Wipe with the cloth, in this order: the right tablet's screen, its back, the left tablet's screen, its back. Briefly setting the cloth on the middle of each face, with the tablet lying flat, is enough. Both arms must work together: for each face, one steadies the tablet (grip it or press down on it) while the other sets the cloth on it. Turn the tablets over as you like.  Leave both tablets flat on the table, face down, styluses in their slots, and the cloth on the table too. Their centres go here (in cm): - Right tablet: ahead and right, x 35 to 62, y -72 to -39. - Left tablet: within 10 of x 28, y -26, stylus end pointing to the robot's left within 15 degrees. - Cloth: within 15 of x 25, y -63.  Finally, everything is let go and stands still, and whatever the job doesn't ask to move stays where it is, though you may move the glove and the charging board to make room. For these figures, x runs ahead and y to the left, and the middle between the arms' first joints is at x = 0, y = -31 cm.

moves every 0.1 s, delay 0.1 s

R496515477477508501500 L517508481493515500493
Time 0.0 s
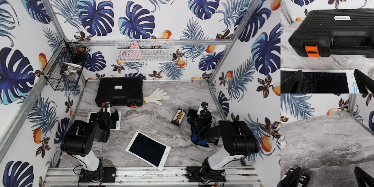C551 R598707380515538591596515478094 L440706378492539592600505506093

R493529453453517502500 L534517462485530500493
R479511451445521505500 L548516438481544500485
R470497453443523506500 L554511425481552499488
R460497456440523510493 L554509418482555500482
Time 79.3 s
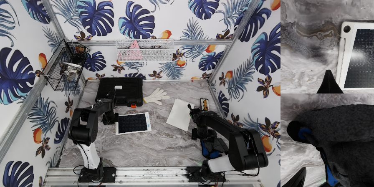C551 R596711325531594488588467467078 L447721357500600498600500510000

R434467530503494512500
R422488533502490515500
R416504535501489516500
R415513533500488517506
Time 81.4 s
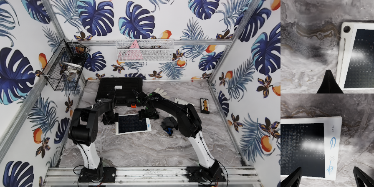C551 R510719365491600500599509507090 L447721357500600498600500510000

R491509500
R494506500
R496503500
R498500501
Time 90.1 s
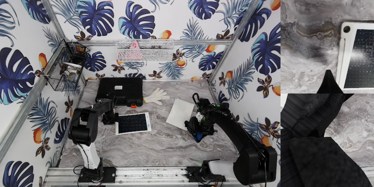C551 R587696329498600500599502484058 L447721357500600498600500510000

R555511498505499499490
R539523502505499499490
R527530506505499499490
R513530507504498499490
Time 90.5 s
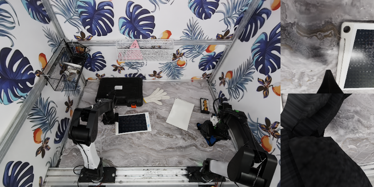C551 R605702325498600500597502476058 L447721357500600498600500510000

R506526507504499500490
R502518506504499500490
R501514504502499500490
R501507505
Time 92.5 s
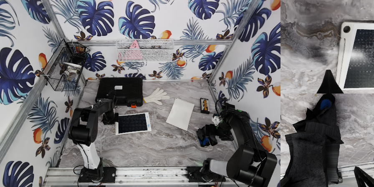C551 R607697325498600499597502477093 L447721357500600498600500510000

R497458495499500501500
R498467499501500500500
R498480498
R497490497
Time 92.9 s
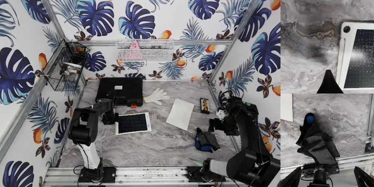C551 R607685326499600502597501477093 L447721357500600498600500510000

R497495496
R498496497
R498496498
R498496498
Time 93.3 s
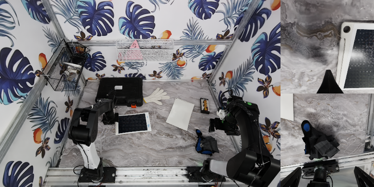C551 R607684325499600501597501477093 L447721357500600498600500510000

R498496499
R499496500
R499498500
R500499500
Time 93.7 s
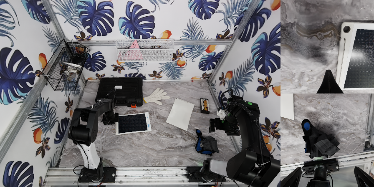C551 R607683325499600501597502477093 L447721357500600498600500510000

hold
hold
R485501509501505500500
R471502518502510500500
R448506529502510500500
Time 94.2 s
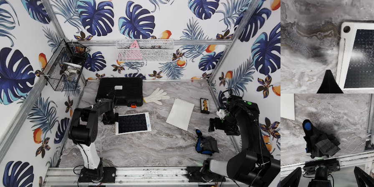C551 R605683326498600501597502476093 L447721357500600498600500510000

R437509537503510501500
R427515542503506502500
R424518544504504502500
R422521543504499503500
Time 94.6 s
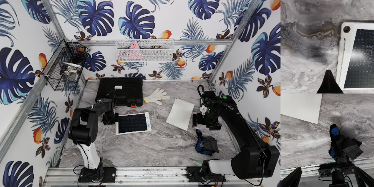C551 R583685335498600501598503479093 L447721357500600498600500510000

R420523542504496504500
R420525539503493505500
R419527536503491505500
R419529533503490505500
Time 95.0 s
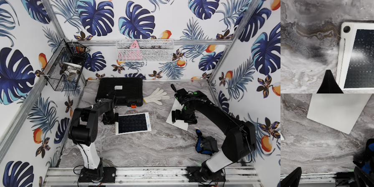C551 R560692345495600500599505488093 L447721357500600498600500510000

R420531530503489505500
R421535529502490504500
R423539529501491503500
R434540527501495502500
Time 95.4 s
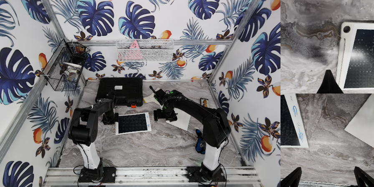C551 R531702354491600499600509503093 L447721357500600498600500510000

R445539523
R460535518
R467532516
R476529511501500499500
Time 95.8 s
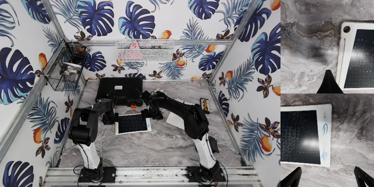C551 R514713361489599498599511507093 L447721357500600498600500510000

R481526508
R488519504
R493514503
R496510502
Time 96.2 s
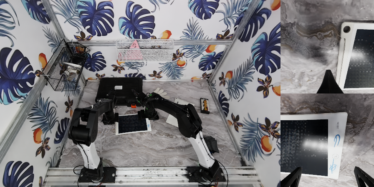C551 R509718363489599498599511507093 L447721357500600498600500510000

R496509502
R497510502
R497510502
R498509501
R499507501
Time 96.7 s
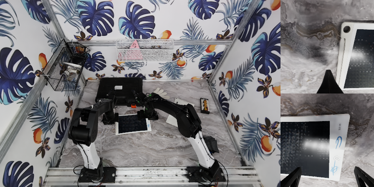C551 R508720364489599499599511507093 L447721357500600498600500510000

R500503501
hold
hold
hold
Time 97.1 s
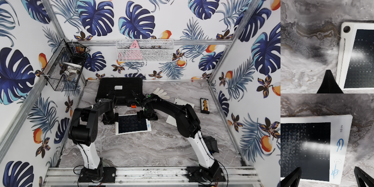C551 R508721364490599499599510507093 L447721357500600498600500510000

hold
R496503501 L501504499
R492506502 L502508497
R493508501 L502510497
R497510499 L501513495
